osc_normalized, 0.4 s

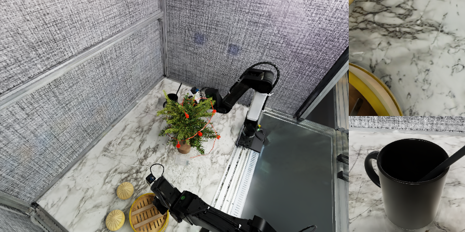R 404 -281 99, 95 6 -32, 6 -100 0, 91. L 258 264 62, 55 -12 -83, -21 -98 0, 22. Camera 82 435 864, 33 -57 -75, -87 -50 0

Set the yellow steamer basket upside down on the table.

[0.123, -0.018, -0.056, -0.013, -0.003, -0.014, -0.93, -0.027, 0.020, 0.143, -0.001, 0.009, 0.001, 0.53]
